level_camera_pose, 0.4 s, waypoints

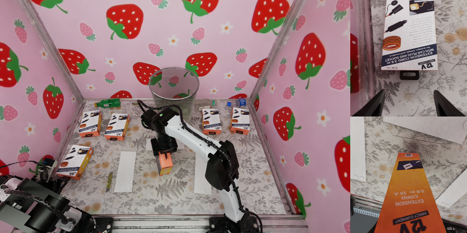R -51 718 373, -7 100 -6, 96 8 27, 50. L -533 809 284, 9 82 56, 99 0 -16, 72. Camera 885, 0 77 63, 100 0 0
R487680343493600494596508527050 L367702321509582556599500484072

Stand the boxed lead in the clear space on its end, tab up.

R490679339498599488596505528037
